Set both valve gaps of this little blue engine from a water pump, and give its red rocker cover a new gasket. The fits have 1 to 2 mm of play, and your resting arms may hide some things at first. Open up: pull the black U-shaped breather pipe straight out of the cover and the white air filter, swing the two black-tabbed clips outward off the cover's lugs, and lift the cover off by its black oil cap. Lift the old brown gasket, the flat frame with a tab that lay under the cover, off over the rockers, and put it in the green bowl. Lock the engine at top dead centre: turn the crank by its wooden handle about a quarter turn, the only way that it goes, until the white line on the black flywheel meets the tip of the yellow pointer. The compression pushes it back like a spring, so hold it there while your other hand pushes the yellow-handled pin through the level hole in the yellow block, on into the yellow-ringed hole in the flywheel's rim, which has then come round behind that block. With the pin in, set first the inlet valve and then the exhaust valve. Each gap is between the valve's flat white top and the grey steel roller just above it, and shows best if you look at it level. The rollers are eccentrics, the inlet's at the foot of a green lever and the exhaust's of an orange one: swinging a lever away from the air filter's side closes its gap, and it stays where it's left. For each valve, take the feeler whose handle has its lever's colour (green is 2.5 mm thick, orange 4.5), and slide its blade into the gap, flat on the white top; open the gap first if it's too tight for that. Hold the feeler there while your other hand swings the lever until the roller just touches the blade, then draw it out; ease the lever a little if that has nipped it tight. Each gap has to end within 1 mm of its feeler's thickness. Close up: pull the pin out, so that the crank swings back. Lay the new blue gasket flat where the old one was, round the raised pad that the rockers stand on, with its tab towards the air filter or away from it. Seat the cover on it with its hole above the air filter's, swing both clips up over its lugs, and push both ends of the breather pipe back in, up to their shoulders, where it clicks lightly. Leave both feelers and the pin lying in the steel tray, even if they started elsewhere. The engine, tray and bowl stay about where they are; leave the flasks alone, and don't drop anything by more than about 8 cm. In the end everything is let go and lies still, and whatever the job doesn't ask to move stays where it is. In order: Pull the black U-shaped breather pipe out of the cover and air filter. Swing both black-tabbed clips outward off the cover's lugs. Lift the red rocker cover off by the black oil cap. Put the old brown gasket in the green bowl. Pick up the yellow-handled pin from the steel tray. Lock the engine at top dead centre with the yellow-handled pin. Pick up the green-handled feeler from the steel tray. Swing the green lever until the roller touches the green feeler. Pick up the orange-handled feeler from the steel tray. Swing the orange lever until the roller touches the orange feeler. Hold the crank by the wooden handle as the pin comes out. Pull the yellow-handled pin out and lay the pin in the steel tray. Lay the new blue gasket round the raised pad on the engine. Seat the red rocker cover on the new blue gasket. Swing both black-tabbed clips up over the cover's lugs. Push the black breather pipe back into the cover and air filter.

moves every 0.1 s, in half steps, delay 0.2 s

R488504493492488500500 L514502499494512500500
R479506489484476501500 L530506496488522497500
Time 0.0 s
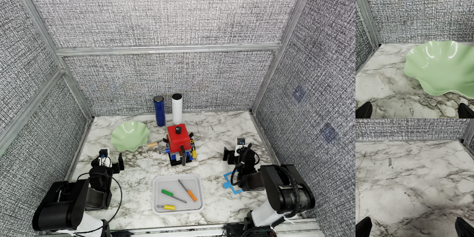C547 R576701382502538592600498499093 L413693366485520597599507514093

R469490482480462501500 L552484493488538497500
R465468484480454501500 L567464492490546495500
R466470490486462501500 L552470495492538498500
R465468486484458501500 L562468495494540498500
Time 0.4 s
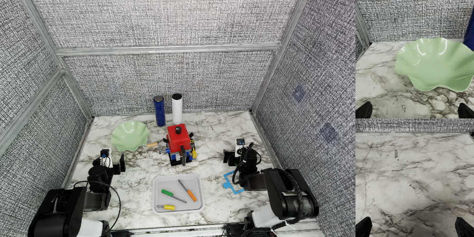C547 R574700380491545589599500510093 L419690365498523597600505501093

R465472478480454501500 L573472492496542500500
R469450476480448501500 L589464489500548500490
R465432478484444499500 L599458489506552500490
R465452476486454499500 L579472492504542500495
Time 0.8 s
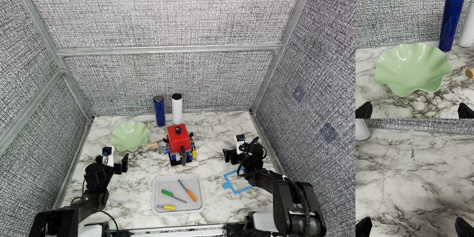C547 R571694380475551583596502528093 L428684364517523596598503482089

R464462470482452499500 L579484492500540500491
R466464466480450499500 L585486491500542500491
R475462475486460499500 L572482494504536502495
R473454476486458499500 L574478494506538502491
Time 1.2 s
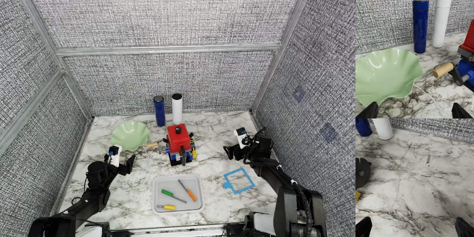C547 R568685378460555573588502547093 L440683362536523590593501462075

R472460470482456499500 L579476492508542500491
R477466475484462499500 L568474496508536500495
R484454491494472498500 L575476492508538500491
R490454501500478496500 L583476491508542500491
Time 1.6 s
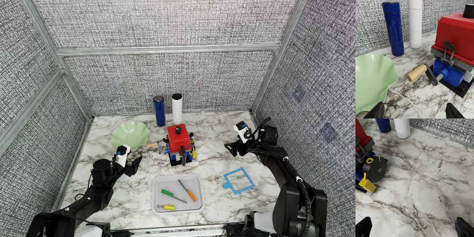C547 R567676379449559563579502561093 L451682360552523582584500446067

R494462508500484498500 L571476492508536500495
R494472504502488500500 L573478492508538500491
R492490494498492502500 L579478488508542498491
R492496492496494504500 L569480492506536498495
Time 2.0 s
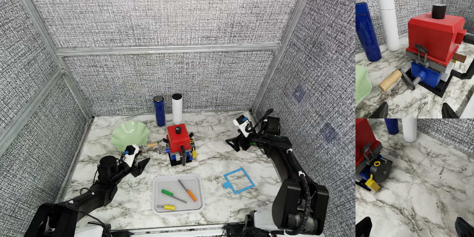C547 R567670381447560560574498567093 L461682359565523572574499433054

R492494496498494504500 L573482488506538498491
R494492498500496504500 L579484486506542498491
R494490498 L567486488506536500495
R496492500 L571484488508538498500
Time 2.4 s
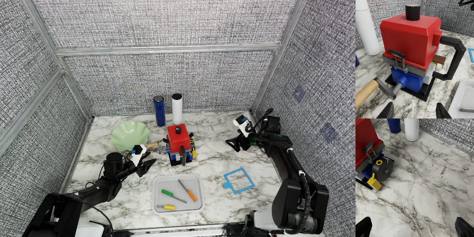C547 R566671380446561558573500568093 L472683357578524558561497420041

R498492500 L571480488510538499500
R500494500 L567482490508536498500
L559488491508534498500
L549494491508530498500
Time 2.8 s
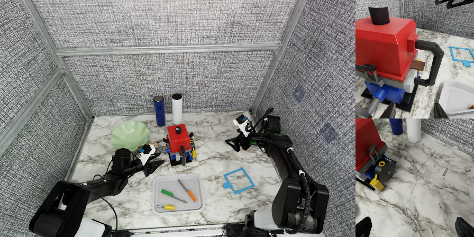C547 R566670380445560558573501569093 L483683356587523544546497411041

L547502491506528498500
L540498492506524498500
L534492494508520496500
L526484497510516497500
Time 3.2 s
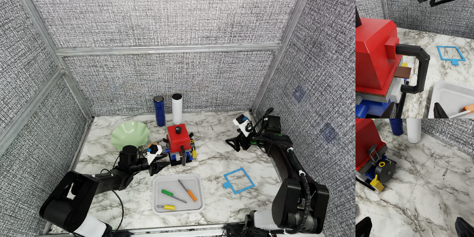C547 R566670380444560558573501569093 L489685354591524533535496406041

L520490499508512496500
L518492503506510498500
L520498505504510498500
L520498505504510500500
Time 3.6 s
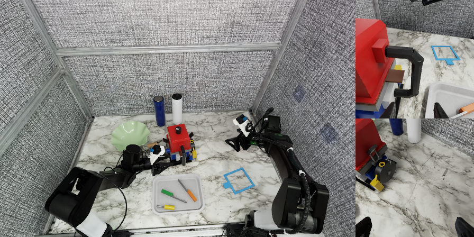C547 R566670380444560558573501569093 L491686354593524529531496405041

L518500505504508500500
L514494503504508498500
L510494501504506498500
L508492500504506498500
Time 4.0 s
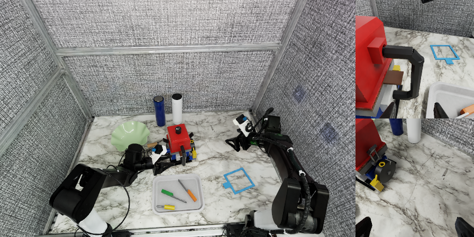C547 R566670380444560558573501569093 L493687355593524527529496404041

L508488500506506498500
L508488500506506498500
L508490500506506498500
L506492500504504498500
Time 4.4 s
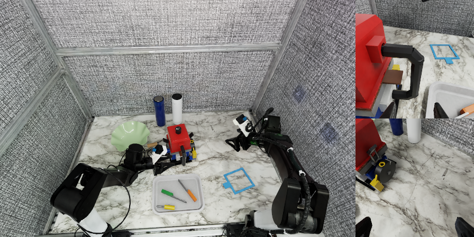C547 R566670380444560558573501569093 L493687355593524527529496404041

L504496498
L502496498
hold
hold
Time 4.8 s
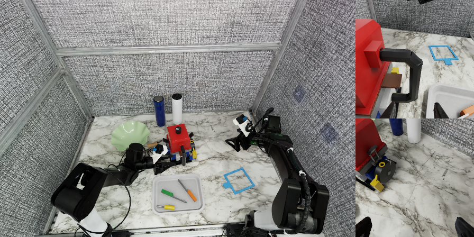C547 R566670380445559558573501569093 L494686355594523525527497404041

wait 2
L519498517502496500500
L534498530504492500500
L532500532504490500500
L528506530502488500500
L525508525500490500500
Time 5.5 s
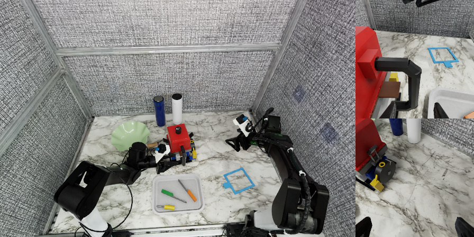C547 R566670380445559558573501569093 L499686356594522525525500403041

L525506523500492500500
L525506519498492500500
L519506517498492500500
L515508517496492500500
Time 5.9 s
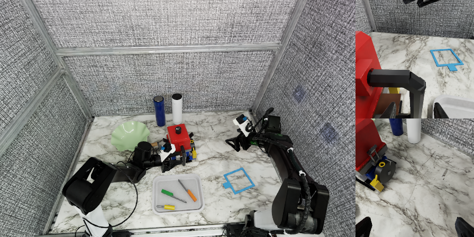C547 R566670380445559558573501569093 L503686358594522526526501403041

L509508515496492502500
L507506514496494502500
L507506510496494502500
L505510510496494502500
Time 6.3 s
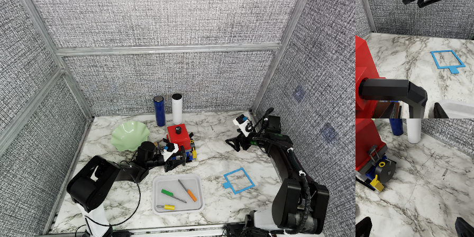C547 R566670380445560558573501569093 L506686359594521526526501403041

L502514508494494502500
L497512510494494502500
L495508510496494502500
L495506510496494502500
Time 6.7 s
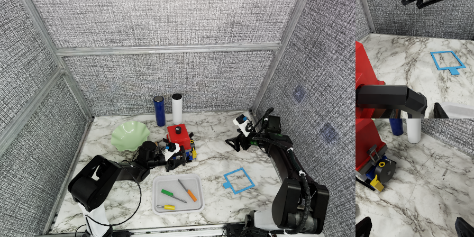C547 R566670380445560558573501569093 L507687359594522525526501403041

L495506510496494502500
L496506508496494502500
L498506500498500500460
L500506492498504500460
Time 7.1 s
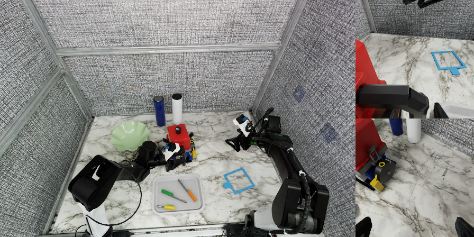C547 R566670380445560558573501569093 L507687360594522527527501404041

L500506492500504500482
L500506494500502500485
L500506496500502500485
L498506496500502500485
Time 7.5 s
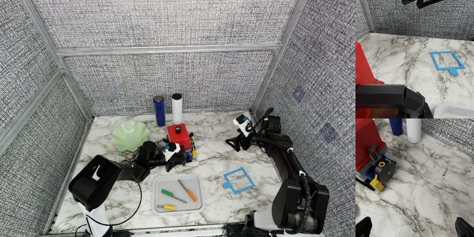C547 R566670380445560558573501569093 L508687359594521525526500403016

L498506496
L498506496
L500506496
L500506496
L503506486
L503506478
L506506470
L508506462
L509504448
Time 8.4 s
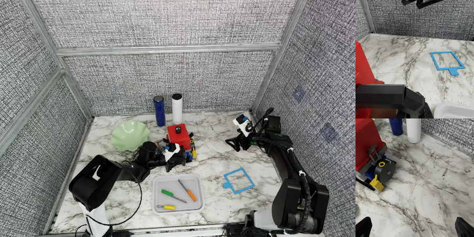C547 R566670380445560558573501569093 L508687359594521526526501404017

L510504436494502504490
L487508439487498517490
L462510456484488529490
L437500472488480537490
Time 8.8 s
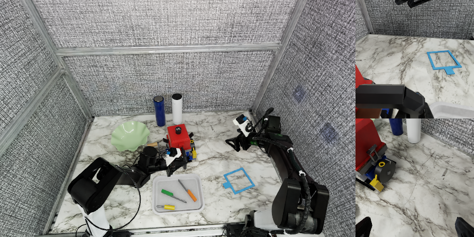C547 R566670380445560558573501569093 L509690350594524524524500403017

L427506478488478543490
L417528473481478549490
L411544471477478555490
L408542467475478555490
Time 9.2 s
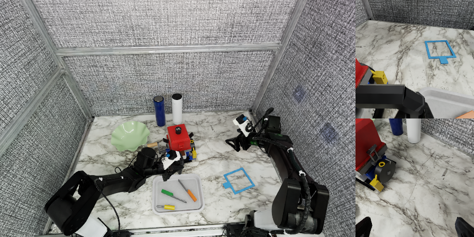C547 R566670380445560558573501569093 L502687346587539530533501405017

L408532465475478555490
L408518465477478551490
L406510465477478551490
L402508462475476551490
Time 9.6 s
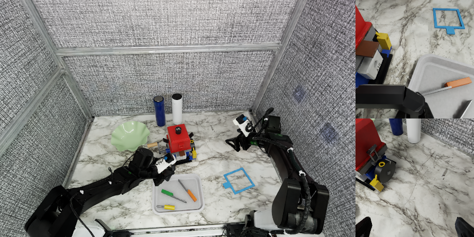C547 R566670380445560558573501569093 L491692342571563532542498409017

L400506460471474550490
L402506464471474548490
L402508466471476546490
L403512473471476544490
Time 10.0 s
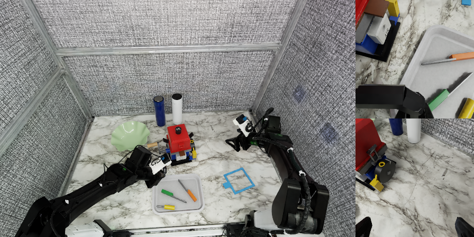C547 R566670380445560558573501569093 L479692338552580530551499414017

L407516477471476544490
L413524485470476542490
L416530489468476542490
L418536495468476540490
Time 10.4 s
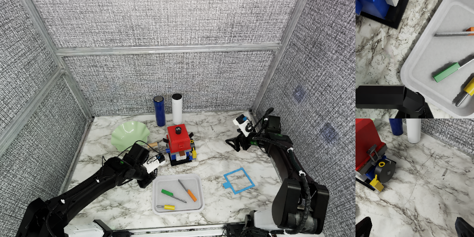C547 R566670380445560558573501569093 L468694337532592524560500420017

L424536500466476540490
L428538502466476540490
L432538504464476540490
L432538504462476538490
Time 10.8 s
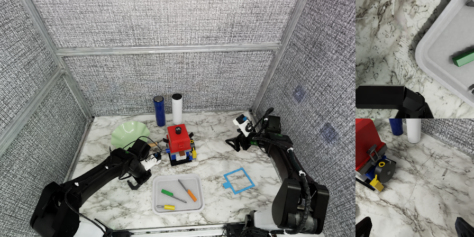C547 R566670380445560558573501569093 L460701340512599510569499427016

L432538502460476536490
L440536507464478532490
L449530509470482526490
L462516502479486521490
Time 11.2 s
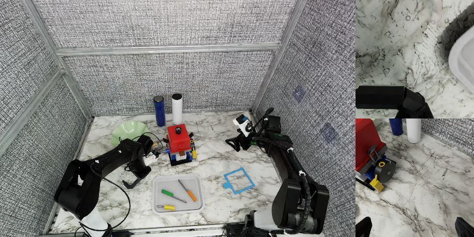C547 R566670380445560558573501569093 L453710345497600494577499436016

L470512492485492513490
L475512481489494509490
L479514479490496507490
L479518479492496508490
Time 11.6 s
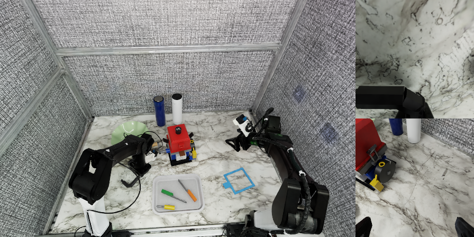C547 R566670380445560558573501569093 L451714348492599489579499439017

L479520477490498507490
L479518475490498507490
L479516477492498508490
L479510475492498508490
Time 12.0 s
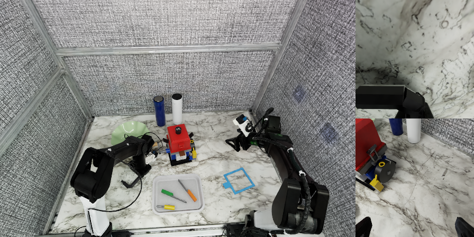C547 R566670380445560558573501569093 L451718348492599489580499439017

L478506471488498507490
L478506467485498509490
L478506467485498509490
L478506467485498509490
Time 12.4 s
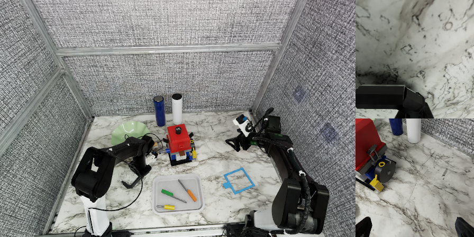C547 R566670380445560558573501569093 L451719348492599489580500439017

L478506467485498509490
L478506467486498507490
L480504471488498507490
L485502477490498505490
L493498488494498502490
L498494496
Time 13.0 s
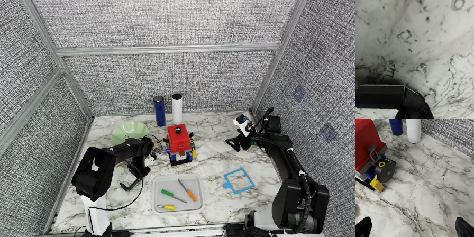C547 R566670380445560558573501569093 L448720345489598483580499440017

L498494498
L498494498
L502494500
L504496502
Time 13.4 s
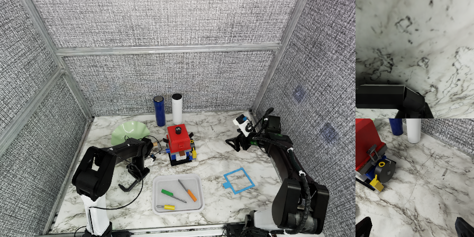C547 R566670380445560558573501569093 L447720344488598482580499440017

L506496504
L506496504
L504496504
L504496506
L504496506
L504496506
L502496504
L502496504
L502496504
L502496504
L502498504
L502498504
L502498504
L502498504
hold
